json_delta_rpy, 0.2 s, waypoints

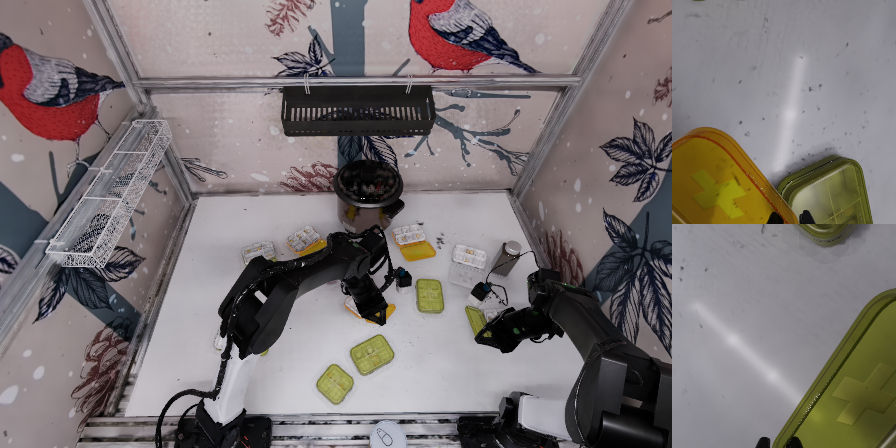R 190 -285 66, 10 47 -88, 59 -74 -33, 7. L 241 -49 65, -31 -45 -84, -88 -20 43, 6. Camera -133 59 872, 65 0 -76, 0 -100 -1

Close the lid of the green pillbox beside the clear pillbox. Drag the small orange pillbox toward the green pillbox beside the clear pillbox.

{"right": {"position": {"x": 11.1, "y": 2.6, "z": 17.3}, "rotation": {"roll": 12.2, "pitch": 0.5, "yaw": -7.6}, "grip": 0.02}, "left": {"position": {"x": -10.9, "y": -28.5, "z": 26.6}, "rotation": {"roll": -11.9, "pitch": 9.2, "yaw": -3.9}, "grip": 0.03}}
